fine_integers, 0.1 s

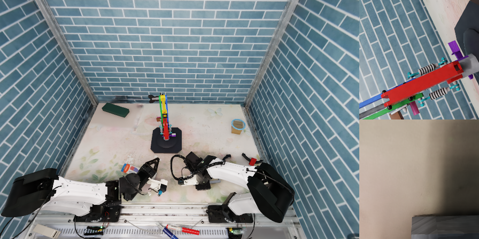R 139 -178 16, 7 -1 -100, 99 10 7, 35. L 193 42 150, 84 -50 -20, 3 40 -91, 35. Camera -151 -63 861, 65 -1 -76, 0 -100 1
13913,-17805,1628,20645,22883,646,3462,19349,4220,14973,-6363,18412,-12199,3506

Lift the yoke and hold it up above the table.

13836,-17853,1566,20599,22937,594,3530,19350,4217,14989,-6366,18406,-12207,3554
